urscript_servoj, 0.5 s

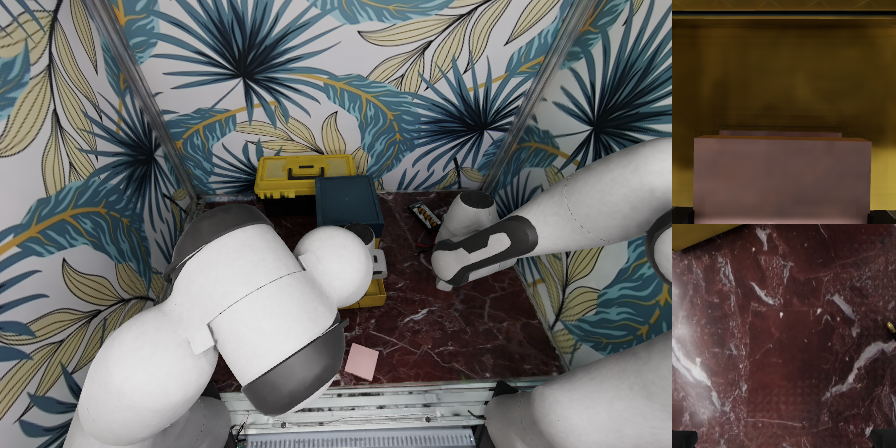R joints -45 3 8 -156 -2 159 -9, 380 -252 121, 0 -1 -100, 96 -29 0, 78. L joints -25 35 32 -132 -38 162 21, 375 7 52, 12 1 -99, 7 -100 0, 73. Camera -67 64 872, 63 -2 -78, -1 -100 1
servoj([-0.7829, 0.0480, 0.1339, -2.7313, -0.0311, 2.7768, -0.1647]) # right
rq_move(2) # right
servoj([-0.4306, 0.6086, 0.5585, -2.2951, -0.6715, 2.8195, 0.3649]) # left
rq_move(15) # left

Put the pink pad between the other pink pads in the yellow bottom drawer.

rq_move(1) # right
servoj([-0.4042, 0.6365, 0.5300, -2.2738, -0.6968, 2.8280, 0.3747]) # left
rq_move(0) # left
